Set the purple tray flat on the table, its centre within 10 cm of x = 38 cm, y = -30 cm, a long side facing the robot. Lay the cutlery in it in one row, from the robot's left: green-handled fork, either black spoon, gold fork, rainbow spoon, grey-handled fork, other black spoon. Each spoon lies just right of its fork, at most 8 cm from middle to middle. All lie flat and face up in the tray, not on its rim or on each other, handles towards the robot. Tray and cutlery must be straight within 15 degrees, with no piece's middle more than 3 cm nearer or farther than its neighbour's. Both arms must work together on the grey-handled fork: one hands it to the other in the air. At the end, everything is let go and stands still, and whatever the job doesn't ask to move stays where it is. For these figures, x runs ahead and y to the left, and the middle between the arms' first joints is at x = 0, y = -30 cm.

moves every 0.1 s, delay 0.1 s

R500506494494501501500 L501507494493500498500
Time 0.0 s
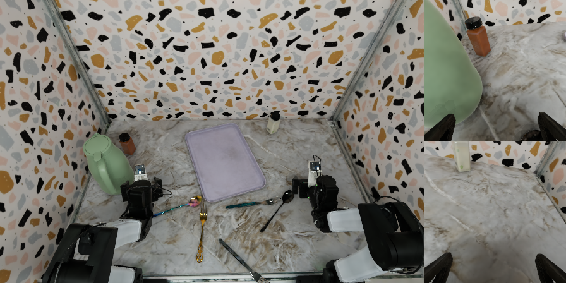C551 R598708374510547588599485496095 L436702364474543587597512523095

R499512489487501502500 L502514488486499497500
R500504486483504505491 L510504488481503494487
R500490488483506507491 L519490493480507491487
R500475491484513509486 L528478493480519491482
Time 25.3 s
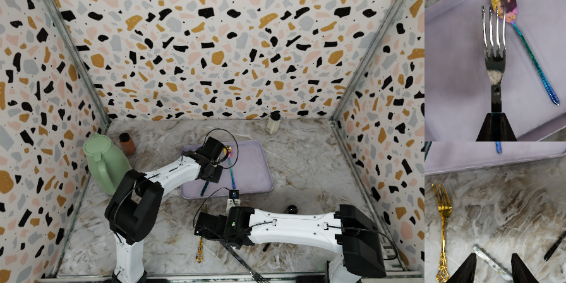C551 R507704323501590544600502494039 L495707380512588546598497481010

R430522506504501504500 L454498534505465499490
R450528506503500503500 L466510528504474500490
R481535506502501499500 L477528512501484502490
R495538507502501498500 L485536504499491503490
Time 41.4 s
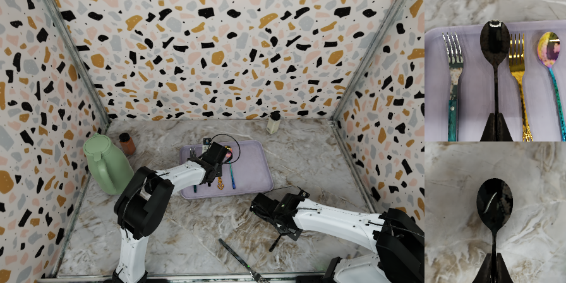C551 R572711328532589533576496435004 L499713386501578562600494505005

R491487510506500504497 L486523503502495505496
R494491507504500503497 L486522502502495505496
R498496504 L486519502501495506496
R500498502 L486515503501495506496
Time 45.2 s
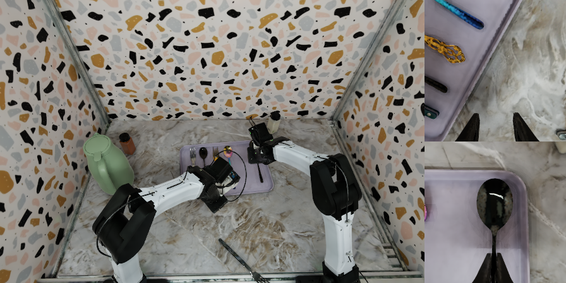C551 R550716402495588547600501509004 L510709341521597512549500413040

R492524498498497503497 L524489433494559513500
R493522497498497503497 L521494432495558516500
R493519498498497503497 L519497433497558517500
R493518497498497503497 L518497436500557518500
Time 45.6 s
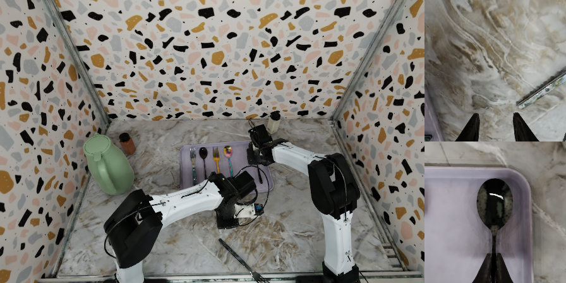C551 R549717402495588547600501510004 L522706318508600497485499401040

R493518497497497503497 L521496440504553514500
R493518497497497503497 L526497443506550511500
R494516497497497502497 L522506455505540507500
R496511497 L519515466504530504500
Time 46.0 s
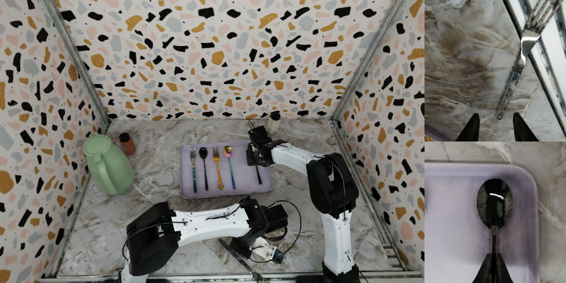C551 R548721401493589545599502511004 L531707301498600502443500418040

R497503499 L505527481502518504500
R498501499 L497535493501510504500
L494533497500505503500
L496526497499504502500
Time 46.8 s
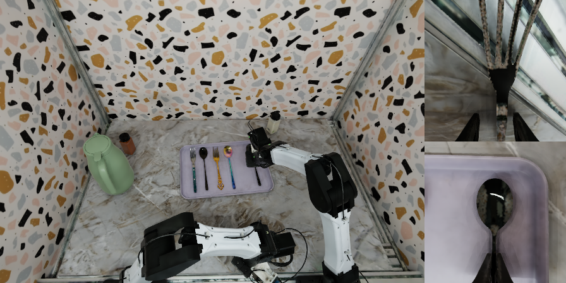C551 R547722401491589545599504512004 L531721297493600505432499427040

L499503496
L498503496
L497503496498502501500
L497503496498502501500
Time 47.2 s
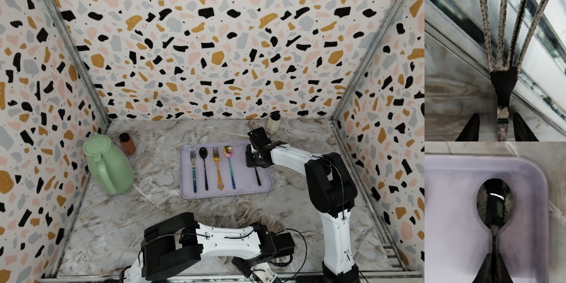C551 R547722401491589545599504512004 L531721297493600505432499427040

L497502496
L498502496
L499501497
L499501497
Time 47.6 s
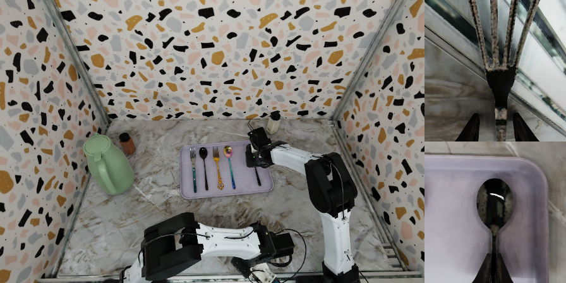C551 R547722401491589545599504512004 L530721297493600505431498428040

L499501497
L499501497
L499501498
L499501498
L499501498
L499501497
L499501498
L499501499
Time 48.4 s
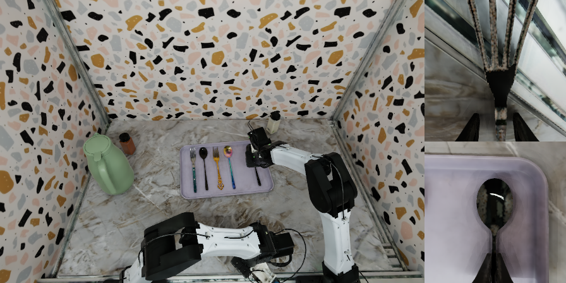C551 R547722401491589545599504512004 L530721296493600504431498428040

hold
hold
hold
L498502499500500501460
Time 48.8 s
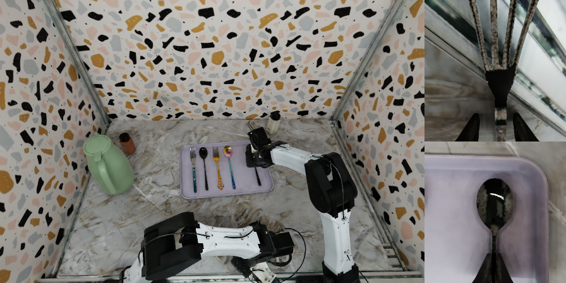C551 R547722401491589545599504512004 L530721296493600503431498428040

L498503498500500501460
L497503499500500501483
L497503500501500501490
L497503500501500501490
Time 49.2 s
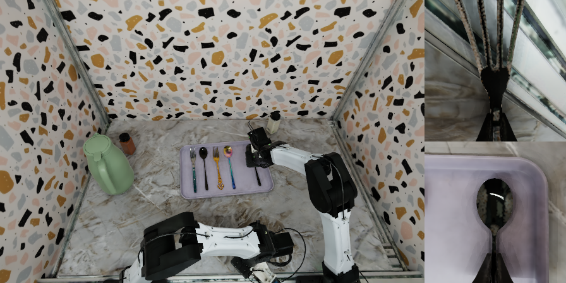C551 R547722401491589545599504512004 L530721296494600502431497428010

L498503500501500501490
L492494499500500504490
L487485498500500506490
L489469499500496505490
L496453503502493502490
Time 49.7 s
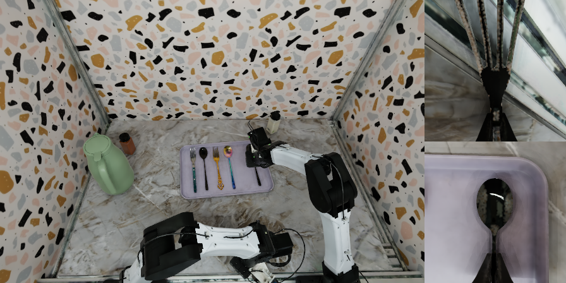C551 R548722401491589545599504512004 L527720294488599499432491427010

L504448511504484498490
L508449518505476495490
L502460526505464496490
L497470534505454497490
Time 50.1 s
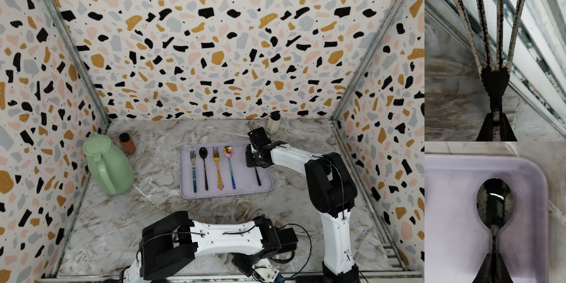C551 R548722401491589545599504512004 L528711298488599497450492414010

L494475539506447498490
L495478541506443498490
L497479541506442498490
L498482542506441499490
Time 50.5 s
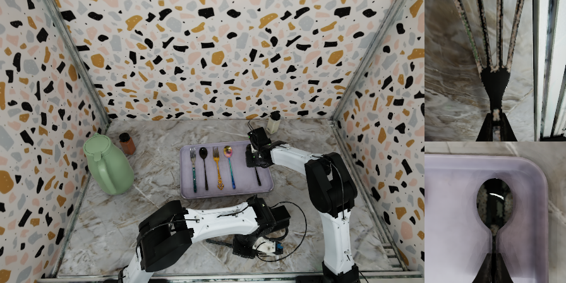C551 R548722401491589545599504512004 L525708309491599493503493400010

R501500500500500500537 L497485541506441500490
R501499500500500500537 L496487541505440501490
R499498501501500501524 L495487541505440501490
R496498501 L496486542505440501490
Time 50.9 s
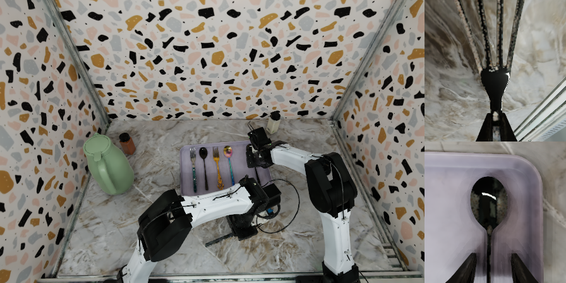C551 R549722401494589545599501511039 L523707321494599489557495418010

R497489497500499502500 L495486543506440502490
R498480493499499501500 L495486543505440502490
R497463488502496502500 L494487543505440502490
R496446485506494503500 L493487543505440502490
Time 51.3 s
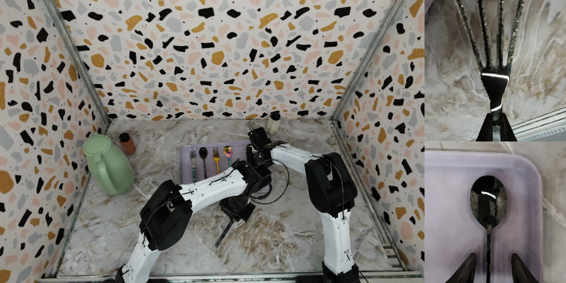C551 R550721398494591541599501512039 L521706333499599488593497464010

R503438463509490504500 L492487543505440503490
R507436445512487505500 L492487543505441503490
R510445428513486505500 L492487542505445503490
R508453427514487506500 L491487540505448503490
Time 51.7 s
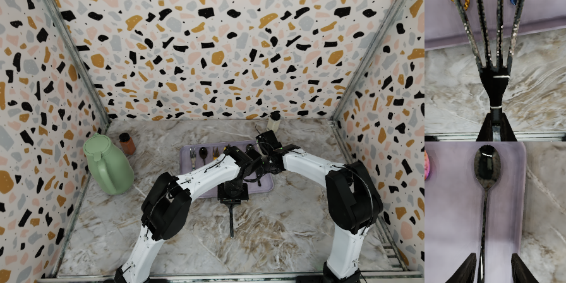C551 R555710380491590542598501520039 L519705343503599489599498512010

R496459430515488506500 L492487536505458503490
R485462433516489507500 L493488532505466502490
R467463438516488507500 L494489522505478502490
R458465440515490507500 L495490515505487502490
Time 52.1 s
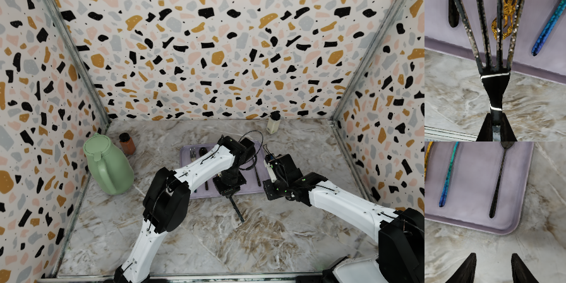C551 R552701353481586548593501536039 L517705351506599491589499546010

R452469443513490508500 L496490510505493502490
R452473443511490508500 L497490510505496502490
R463477455509493508500 L497490510505497502490
R471479466507496508500 L497490510505497502490
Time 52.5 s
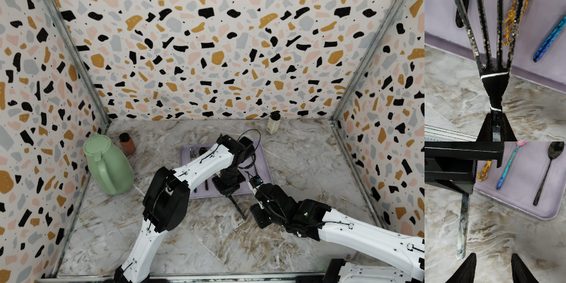C551 R534695331468581549584500555039 L517704351506599491586499550010

R486483485506501507500 L497491509504498502490
R494483498505504507500 L496495507503499502490
R497483505505504508500 L495498505502499502490
R496483506505503508500 L496500503
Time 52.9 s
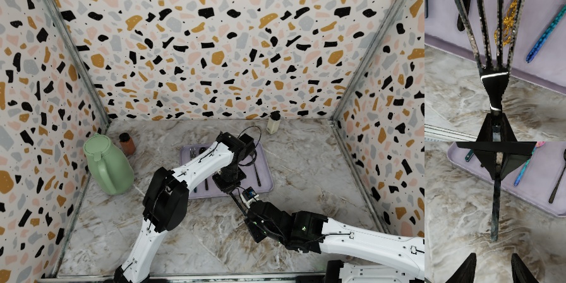C551 R532695326468581550583499556039 L517702353506600494585498552010

R495483505505503508500 L498501501
R495483505504502508500
R495484504504502507500
R495488503503501506500
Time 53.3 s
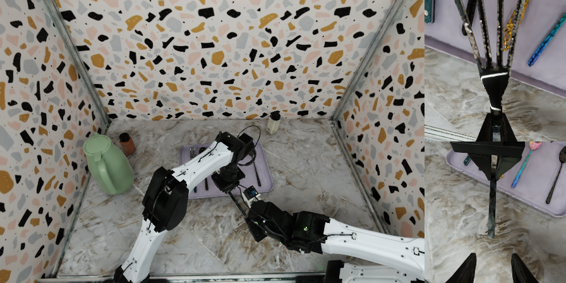C551 R532692327466578552584500554039 L516702353505600494585499552010

R495492503502501504500
R496496502
R497498501
R498499500
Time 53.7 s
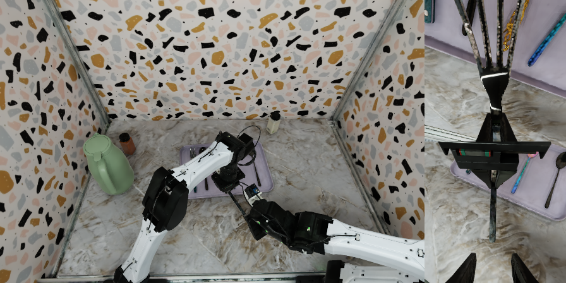C551 R531690328464576554585502553039 L516702353505600494585499552010

hold
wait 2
R491502506501499502500
R483504512503498505500
R480521520502498503500
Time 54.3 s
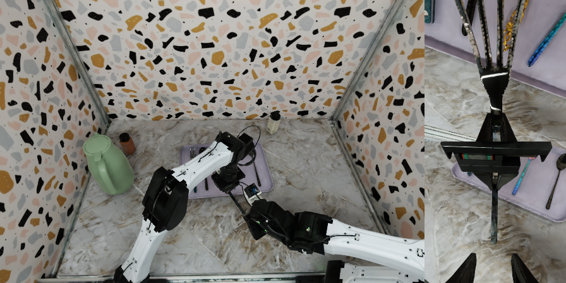C551 R529690329462575555585504553039 L516702354505600495585499552010

R482537523501498500500
R491545520498499497500
R497542513497498496500
R498523506498497499500
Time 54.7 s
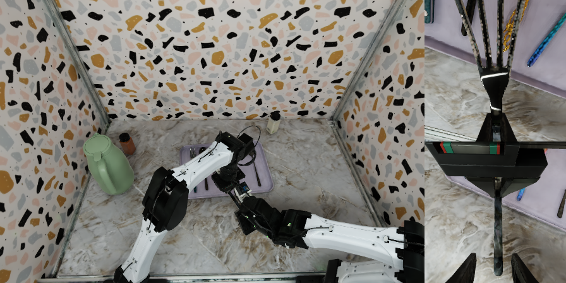C551 R525702336464576555585502552039 L516702354505600495585499552010

R499512502
R501509499
R503510498499498498500
R505512497498498497461
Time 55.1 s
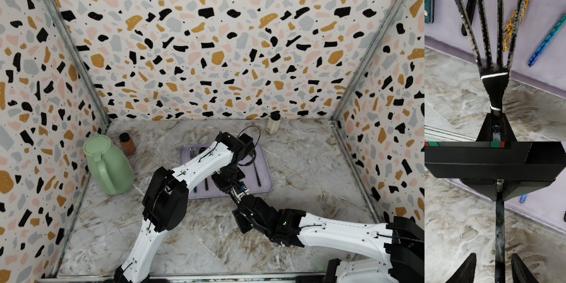C551 R524702336462574555585504553039 L516702353505600494585499552010

R505511497498499497461
R503508498498499498483
R502506497498499498490 L502498502
R502506497498499498490 L502498502
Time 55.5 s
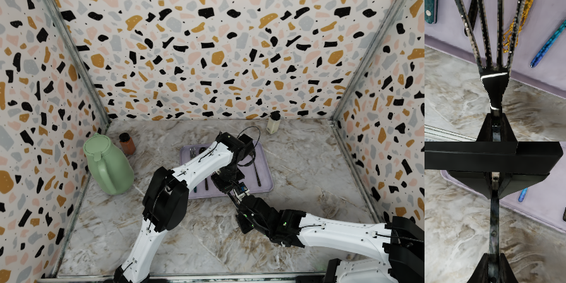C551 R525703337463575555585503553011 L516703353504600494585500552010

R502505497498499498490 L502498502
R502505497 L502498502
R502505497 L502498502
R502505497 L501497502
R502504497 L501497501
R502504497 L501497501
R502504497 L501497501
R502504497 L501497501
R502504497 L501497501
R502504497 L501497501
R502504497 L501497501
R501504497 L501497501
R501503497 L501497501
R501503498 L501497501
R501502499 L501497501
R501502499 L501497501
R500502498 L501498501
R500502498 L501498501
R501502498 L501498501
R501502499 L501498500
R501502499 L501498500
R501502499
R501503498
R501502498
R501502498
R501502499
R501502499
R501503498
R501503498 L500499500500500500530
R501502498 L500499500500500500530
L499500500500500500523
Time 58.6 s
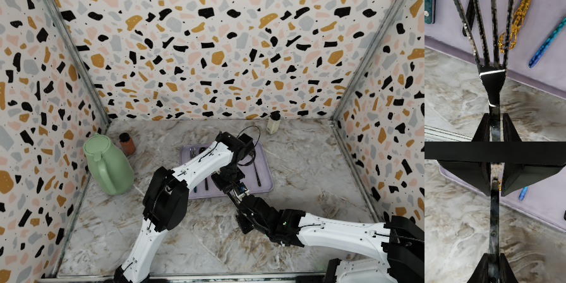C551 R527709333467582547583502556011 L518701355507600496585496552039

R492480513508503507490 L494506495498500503500
R486471519512504511490 L493509494497500504500
R486471519512504511490 L493509494497500504500
R487473518511504510490 L491498493497501505500
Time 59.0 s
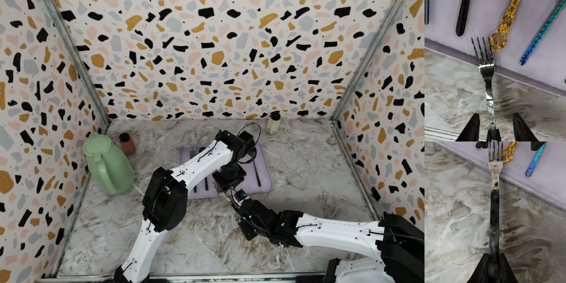C551 R528710332467582546583501556011 L517701354507600496585496553039

R489479514508503508490 L490486492497502505500
R492486510506502505490 L482473501501504503500
R493490506503501504490 L475464511506506501500
R499494516502505503490 L453469521515513503500
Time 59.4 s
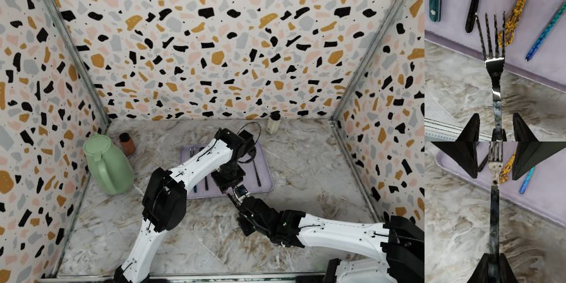C551 R526705336464577553584502554011 L515696353505600494586498550039

R505497527501509502490 L434473532523519506500
R516501549500517501490 L420485533528525509500
R525508566498523499490 L420495536532530510500
R528511576498526499490 L420505532531529510500
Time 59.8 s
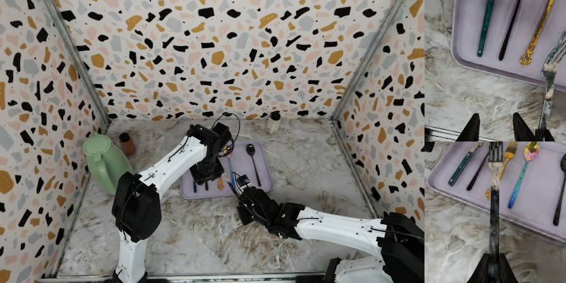C551 R529702350471575560591503541011 L490690357501599512594495534039

R525510578499525500490 L420507530531527510500
R517515563500519502490 L434504526526520508500
R511522549501514502490 L448502523522515506500
R507536523498508500490 L474497524516511504500
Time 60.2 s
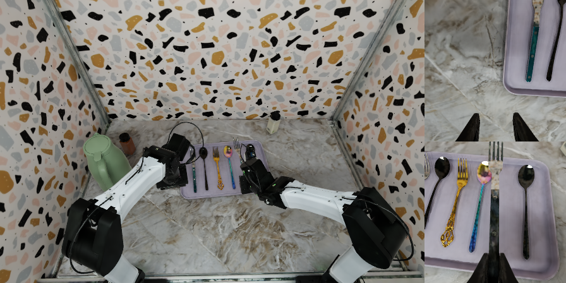C551 R536704374485573567598504518011 L464693358498595532599497517039

R505547508496504499490 L491498520511508503500
R504542500496502499490 L501496518508506502500
R505537497496501499490 L501498514506503501500
R507532495496501498490 L500499511504502501500
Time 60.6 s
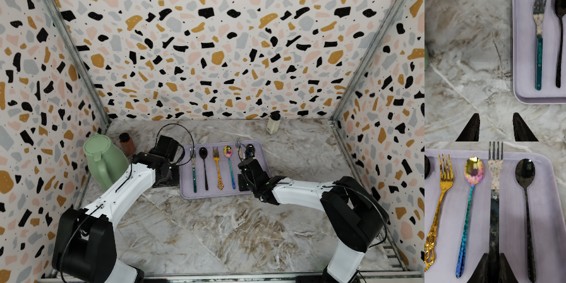C551 R536713377487574567599503516011 L462693360499593538599497510039

R507530494495501498490 L500499509503501501500
R508527493495501498490 L500499507
R509525492495501497490 L500500505
R509522491495501497490 L500501504
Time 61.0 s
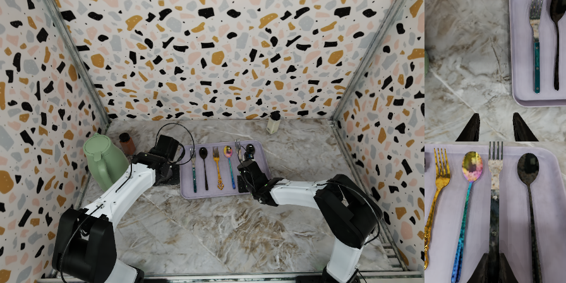C551 R536716377487573567599504515011 L462692362499591540600497509039

R508521491495501497490 L500501503
R508522491494501497490 L500501502
R508522491494501497490
R508519492495501498490
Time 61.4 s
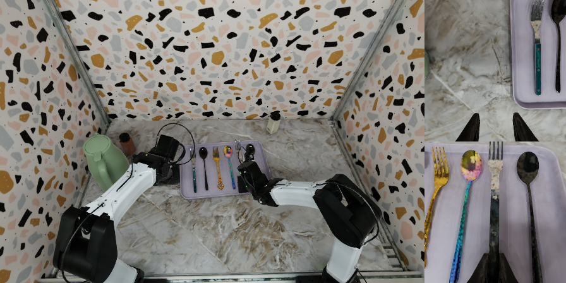C551 R537718377488574566599503515011 L462693362498592540600498509039

R506513494496500498490 L500498501
R503505497 L500498501
R500502499
R499502498
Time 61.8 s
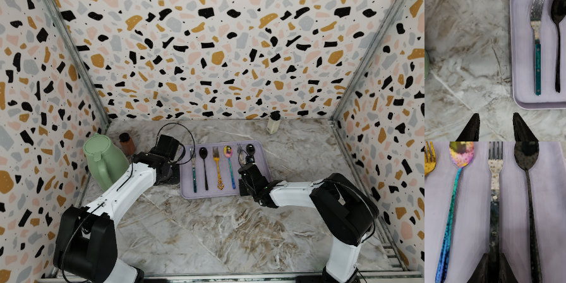C551 R538721376489576565599502514011 L462693362498591541600498509039

R499502498
R499502498
R499501498
R499501498
R499501498
R499501499
R499501499
R500502499
R500501499499500500530
R500500499499500500530
R500499500500500500522
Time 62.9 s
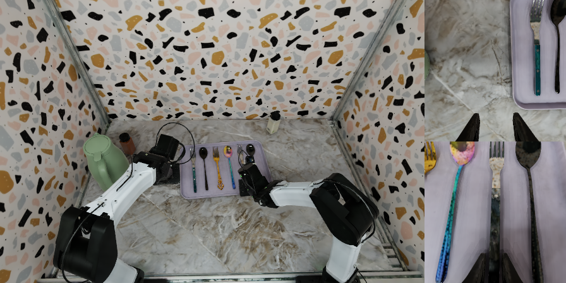C551 R538721375489577563599502515039 L462693362498591541600498509039

R500498501
R503492495498500499500
R506487489496500497500
R508473484495499497500
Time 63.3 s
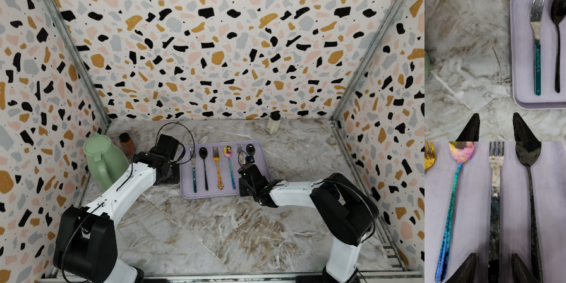C551 R539721373491579560599500515039 L462693362498591540600498509039

R510459482495498498500
R525450486495498500500
R540448489495499501500
R561456490492501500500
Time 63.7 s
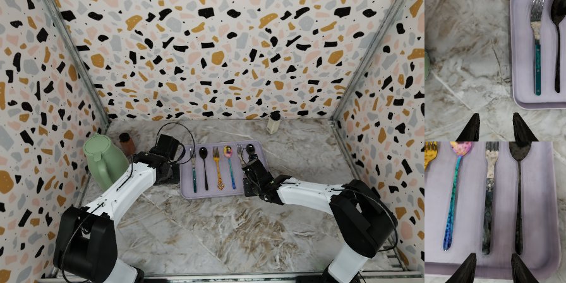C551 R548709369491583554599502514039 L462693362498591540600498509039

R571463488490502499500
R571467489490502499500
R567466493493503500500
R552467498497502500500
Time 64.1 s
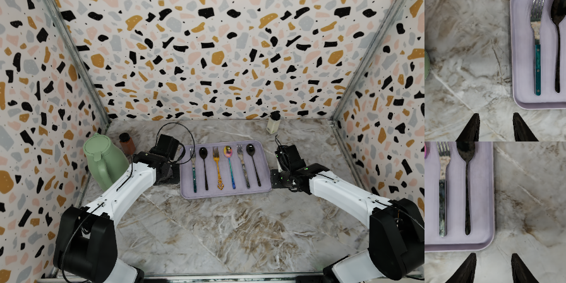C551 R574700368496589546600503504039 L462693362498591540600498509039

R540470500499501500500
R520479500
R507485500502497500500
R499487501504497500500
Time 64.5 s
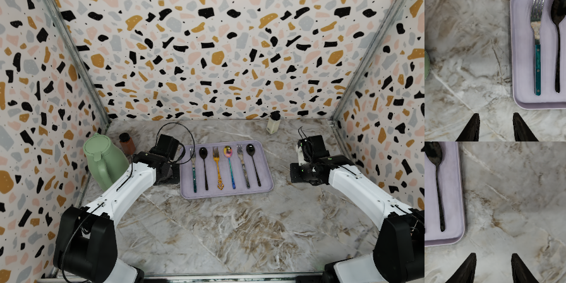C551 R581697367497591541600503502039 L462693362498591540600498509039

R499487503505498500500
R499486505506498500500
R500485505506498500500
R500487505506499500500
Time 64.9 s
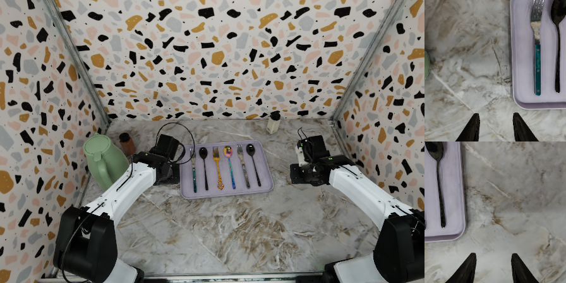C551 R581695367496590543600503503039 L462693362498591540600498509039

R500490505505499500500
R500495505503500500500
R500498505
R500499504
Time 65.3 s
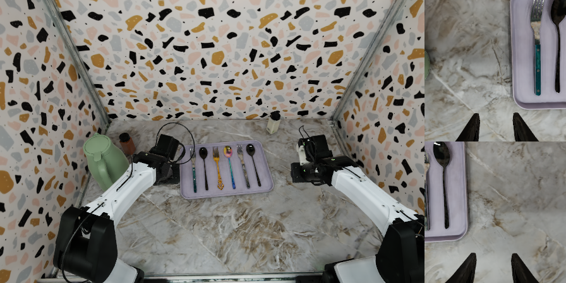C551 R581694367495589545600503504039 L462693362498591540600498509039

R500499503
hold
hold
hold
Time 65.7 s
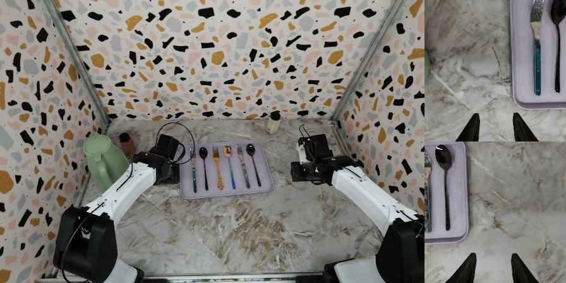C551 R581693368495589546600503504039 L462693362498591540600498509039

R500502500
R500502500
R500502500
R500502500
R500502499
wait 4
